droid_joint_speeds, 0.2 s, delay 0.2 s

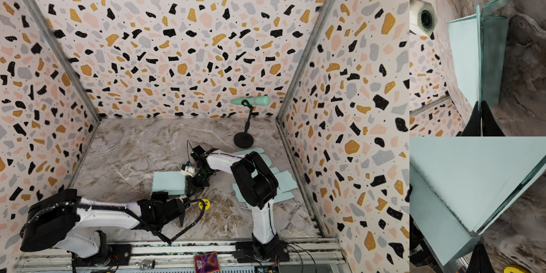R joints 36 113 72 -48 -41 3, 219 -16 46, -37 53 -77, 41 -65 -64, 0. L joints -70 87 37 -21 -50 27, 212 95 67, 80 5 -60, -60 -1 -80, 1. Camera -142 -67 858, 66 -3 -75, -2 -100 1

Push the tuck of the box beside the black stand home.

[0.00, 0.00, 0.00, 0.00, -0.02, 0.02, 0.99, 0.00, 0.00, 0.00, 0.01, 0.00, 0.00, 1.00]
